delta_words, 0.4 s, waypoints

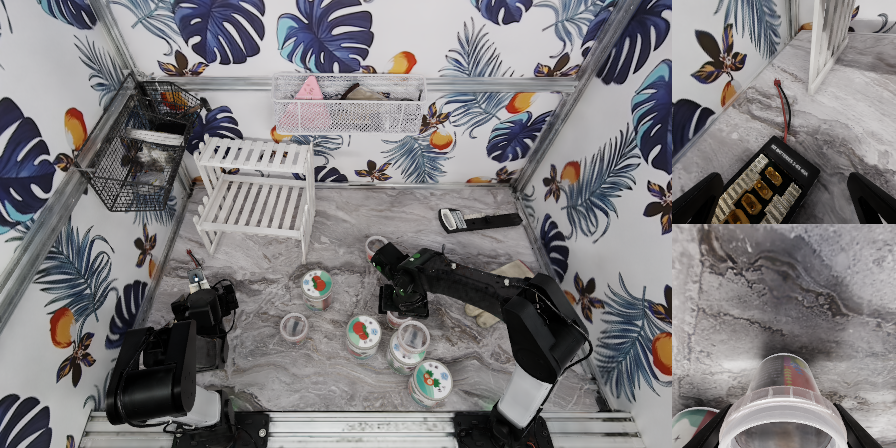R 166 842 383, 2 100 9, 99 0 -13, 72. L -344 834 430, -42 43 80, 90 10 42, 94. Camera 892, 0 78 62, 100 0 0

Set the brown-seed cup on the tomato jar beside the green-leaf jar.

R right 0 tipaway 0 close 8 L right 0
